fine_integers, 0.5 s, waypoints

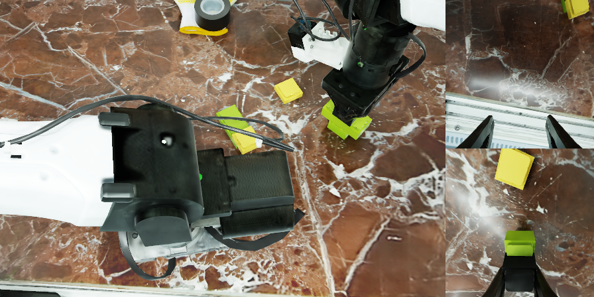R 304 -161 59, 2 1 -100, 77 -63 1, 31. L 92 52 123, 26 3 -97, 21 -98 3, 54. Camera -116 -4 711, 47 3 -88, 5 -100 0
30370,-16088,5917,28385,13445,267,3079,9230,5236,12331,30961,3303,4113,5380

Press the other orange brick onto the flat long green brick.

30606,-16050,6548,28419,13363,124,6250,9237,5188,12322,30972,3414,4095,5358
